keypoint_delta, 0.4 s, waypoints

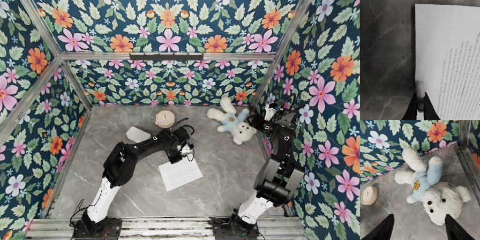R 393 726 556, -23 59 77, 87 48 -10, 71. L -19 909 424, 11 99 4, 41 -1 -91, 8. Camera 935, 1 79 61, 100 -1 0

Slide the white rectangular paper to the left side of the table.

R500500500496498500504502499 L501489501498500509504500494
